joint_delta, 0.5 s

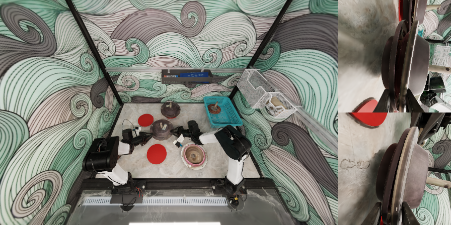R joints 31 116 50 38 -37 -108, 352 31 74, 29 88 -37, 12 35 93, 26. L joints 6 97 22 39 55 -61, 325 199 73, 55 -77 -33, 21 -25 95, 24. Camera -55 60 795, 65 0 -76, 0 -100 0

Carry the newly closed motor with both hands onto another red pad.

R514445577349510515474 L516384569287522512476
